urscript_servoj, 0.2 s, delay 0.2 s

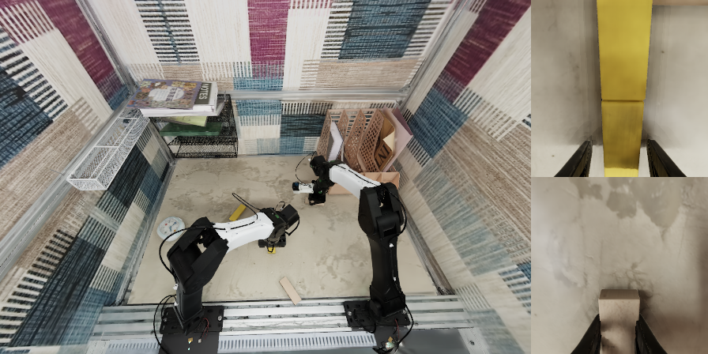R joints 15 130 105 -59 -8 -61, 439 -166 14, 3 16 -99, 97 -24 -1, 29. L joints -52 109 73 -48 -9 -51, 247 36 19, 16 2 -99, 0 -100 -2, 52. Camera -43 58 797, 63 -1 -78, -3 -100 -1
servoj([0.2662, 2.2733, 1.8318, -1.0372, -0.1436, -1.0698]) # right
rq_move(175) # right
servoj([-0.9038, 1.9111, 1.2723, -0.8304, -0.1513, -0.8825]) # left
rq_move(112) # left

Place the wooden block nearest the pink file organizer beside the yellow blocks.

servoj([0.2693, 2.2373, 2.0157, -1.2538, -0.1433, -1.0674]) # right
rq_move(204) # right
servoj([-0.8509, 1.8260, 1.4142, -1.0354, -0.1319, -0.7667]) # left
rq_move(109) # left
